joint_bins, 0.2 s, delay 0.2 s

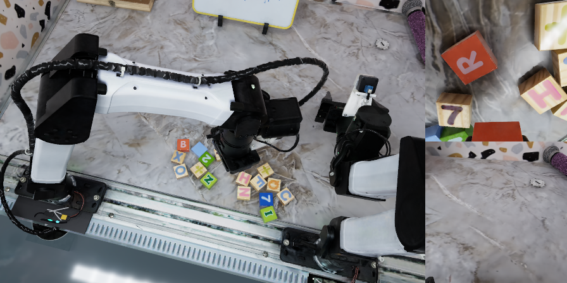R joints 3 86 9 58 5 -3, 346 -300 82, 95 -3 -32, -1 -100 8, 94. L joints -69 119 95 -66 -1 -17, 144 -62 57, 0 2 -100, -79 -61 -1, 28. Camera -103 -76 697, 40 9 -91, 23 -97 0

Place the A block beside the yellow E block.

128 128 128 128 128 128 255 139 129 131 127 128 117 48
